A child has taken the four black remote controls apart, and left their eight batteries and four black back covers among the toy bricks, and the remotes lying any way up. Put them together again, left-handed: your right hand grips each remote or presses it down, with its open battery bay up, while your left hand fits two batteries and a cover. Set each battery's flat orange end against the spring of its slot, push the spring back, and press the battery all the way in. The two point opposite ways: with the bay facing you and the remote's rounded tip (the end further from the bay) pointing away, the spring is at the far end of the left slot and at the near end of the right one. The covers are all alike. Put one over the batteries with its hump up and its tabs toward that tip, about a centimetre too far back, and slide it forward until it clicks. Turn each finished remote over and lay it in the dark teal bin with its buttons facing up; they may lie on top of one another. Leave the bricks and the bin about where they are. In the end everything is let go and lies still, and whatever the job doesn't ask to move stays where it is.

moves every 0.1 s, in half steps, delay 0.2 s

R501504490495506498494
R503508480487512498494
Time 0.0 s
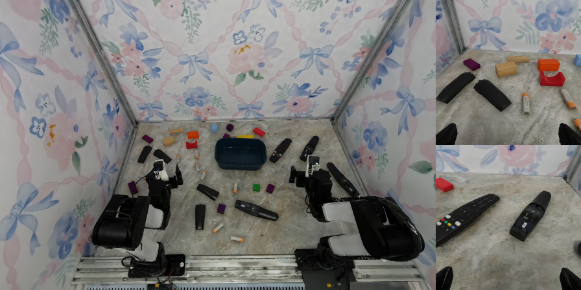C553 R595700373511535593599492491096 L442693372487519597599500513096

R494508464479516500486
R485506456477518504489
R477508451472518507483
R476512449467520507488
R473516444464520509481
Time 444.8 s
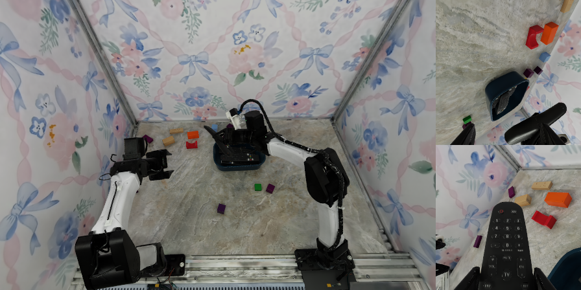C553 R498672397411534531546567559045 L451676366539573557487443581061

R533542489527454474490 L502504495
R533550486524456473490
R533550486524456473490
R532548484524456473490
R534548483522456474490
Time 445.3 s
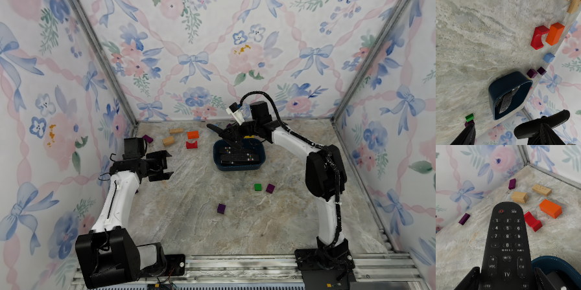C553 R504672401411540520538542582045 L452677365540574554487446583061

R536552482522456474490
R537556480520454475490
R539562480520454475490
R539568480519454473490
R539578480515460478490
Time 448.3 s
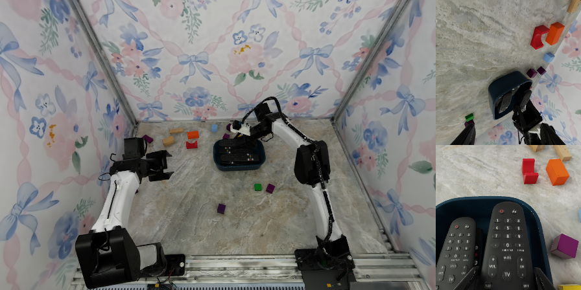C553 R519697405421562500499498600045 L452677365540574555487446583061

hold
hold
hold
R499512498489498501490
R502526495477498504490
R502526495477498504490
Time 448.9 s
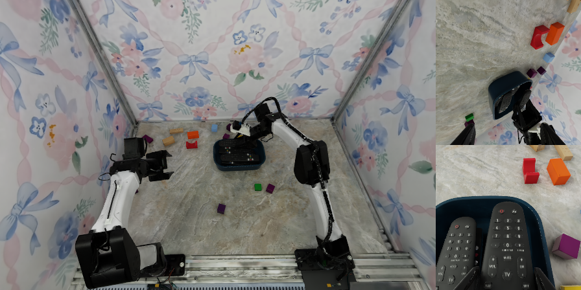C553 R519697405421562500499499600045 L452677365540574555487446583061

R506528490482500501490
R504520491491500500490
R500512496
R500516496
R501518497
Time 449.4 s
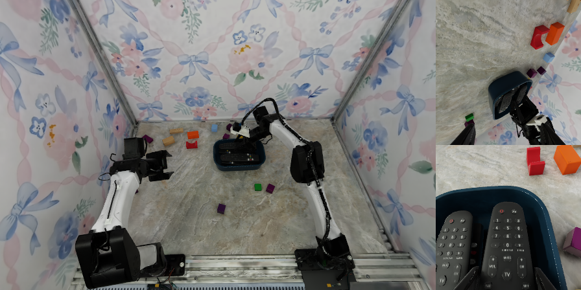C553 R519703405421561494498508600045 L452677365540574555487446583061

R500518500502500499490
R499518503
R500524504
R502524503500502496490
R503524501
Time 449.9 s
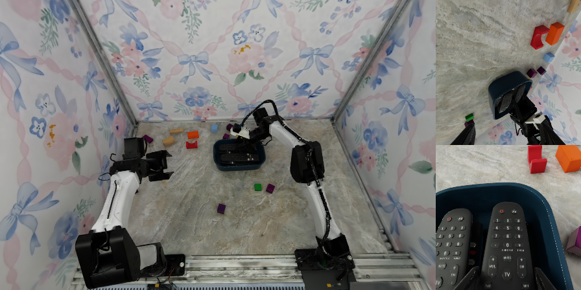C553 R519705405420560493498508600045 L452677365540574555487446583061

R503524501
R503524501
R503524501
R503524501
R503524501
R504524500
R506524499497502495490
R506522499497502495490
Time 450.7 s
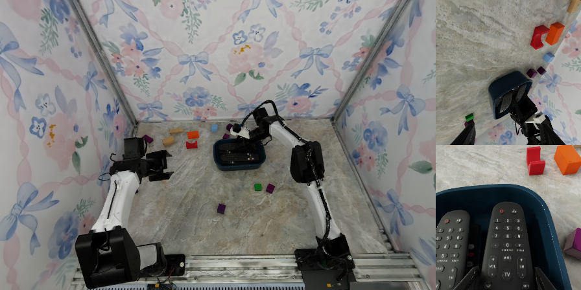C553 R519705406420559494498507600045 L452677365540574555487446583061

R506518499497502495490
R505518497497502495490
R505518497497502495490
R505520497496502493490
R505518497496502493490
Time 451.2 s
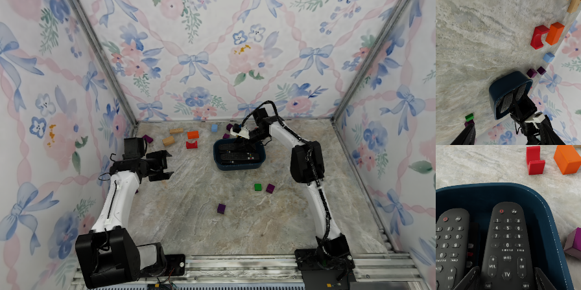C553 R519705406420559494498506600045 L452677365540574555487446583061

R505518497496502493490
R506518499496502493490
R508518498496502493490
R508518498496502493490
R506518499496502493490
R505518497496502493514
R506518499496502493508
R506518499496502493507
R509520500496502493500
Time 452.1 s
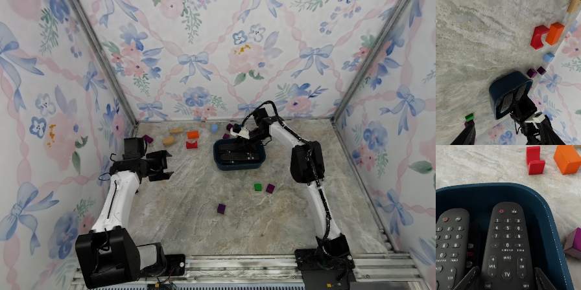C553 R519705406420559494498506600049 L452677365540574555487446583061

R506520499496502493500
R506520499496502493500
R506520499496502493500
R514512497496502493500
R523506496496502493500
R529502495496502493500
R535494497496502493500
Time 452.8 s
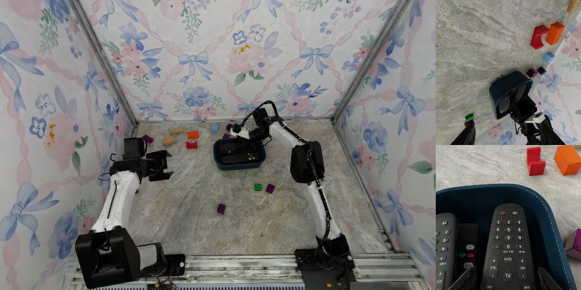C553 R519705406420559494498506600052 L452677365540574555487446583061

R535464485497502495500
R528426476
R512406473
R504384479506498503500
R513354479516500505500
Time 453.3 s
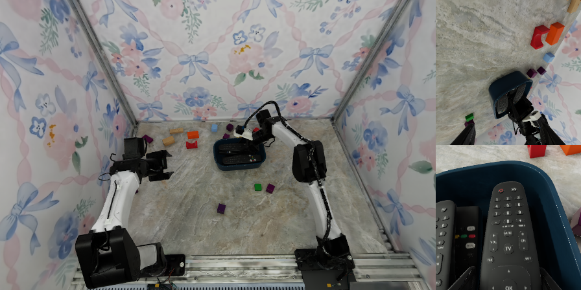C553 R524708404423563493501512599052 L452677365540574555487446583061

R527334478524502505500
R523350480524502505500
R543360471528504505500
R565382461529508502500
R580404451528510501500
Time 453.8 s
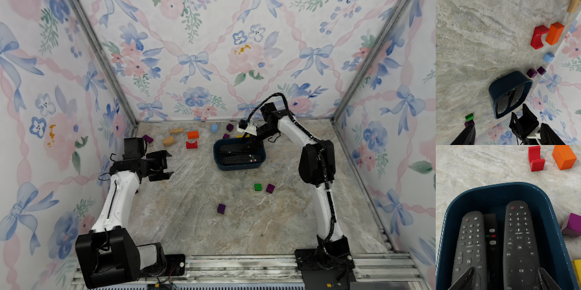C553 R528693401424565497502507600052 L452677365540574555487446583061

R579402461534508504500
R566404470540506505500
R564420467538504506500
R565432464537504505500
R569438459537504505500
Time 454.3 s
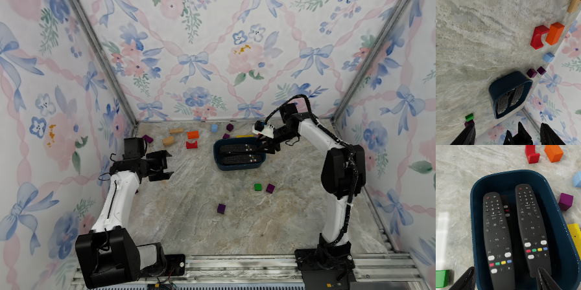C553 R544685391426567508511500599052 L452677365540574555487446583061

R547438474534500504500
R547442474534500504500
R551450469534500504500
R563460453532502505500
R548452467531500506500
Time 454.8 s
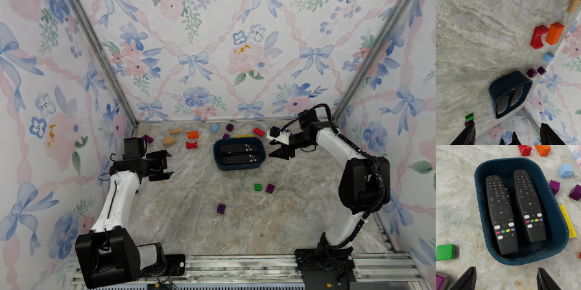C553 R557683384427566519516489598052 L452677365540574555487446583061

R543454471533498507500
R542464468533496507500
R548478455532496508500
R537468468529496507500
R528468476527494508500
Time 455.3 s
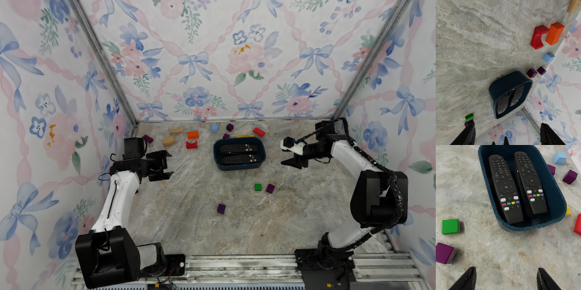C553 R570686376430565529521480596052 L452677365540574555487446583061

R521470479527492508500
R518478474523492508500
R518476479522494506500
R507468484522492506500
R502466487520492507500
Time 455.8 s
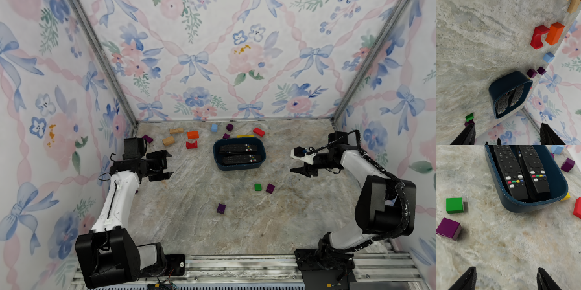C553 R579690371430564533523476594052 L452677365540574555487446583061

R501464490519494505500
R501466490516494505500
R501468490516494505500
R500468491515494506500
R500472488515496506500
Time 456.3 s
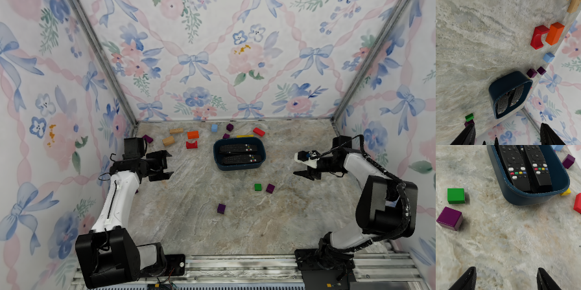C553 R582692370431563535522473594052 L452677365540574555487446583061

R495470491513496507500
R492466493513496507500
R489460497513494507500
R489460497513494507500
R490460499513496507500
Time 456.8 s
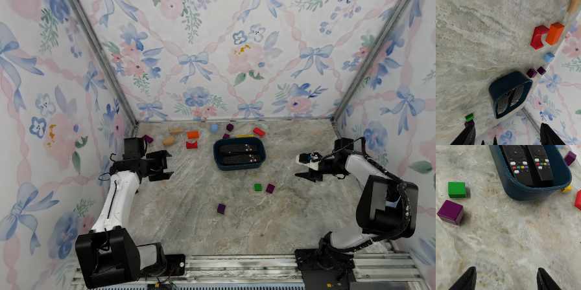C553 R584694369431563535522472593052 L452677365540574555487446583061

R490460499513496507500
R492462498511496508500
R495472498507498505500
R497486499
R498494501
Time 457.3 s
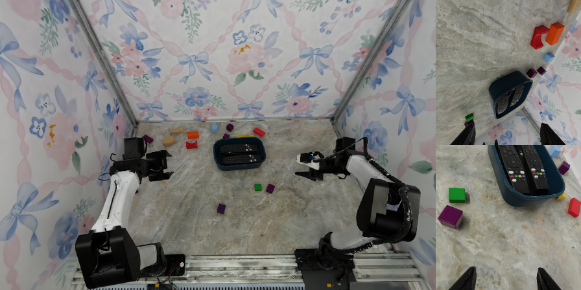C553 R583690368429560537521468592052 L452677365540574555487446583061

R499496503
R501496502
R501496502
R501498502
R501498502
R501500502
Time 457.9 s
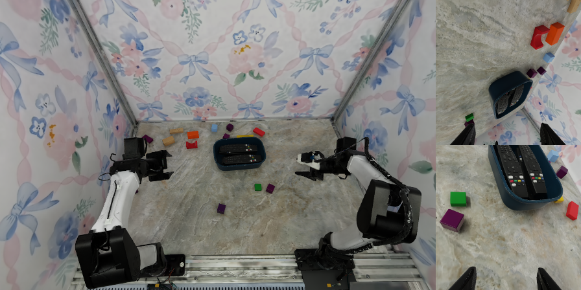C553 R582689368428559537521467592052 L452677365540574555487446583061

hold
hold
hold
hold
hold
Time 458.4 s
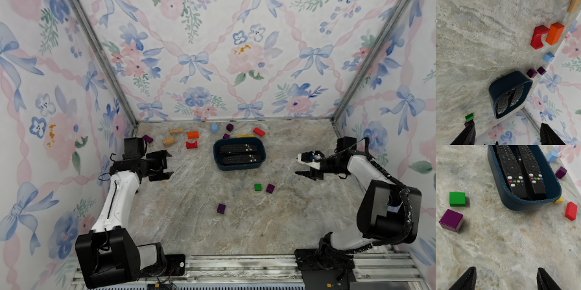C553 R583689368428559537521467592052 L452677365540574555487446583061

hold
hold
hold
hold
hold
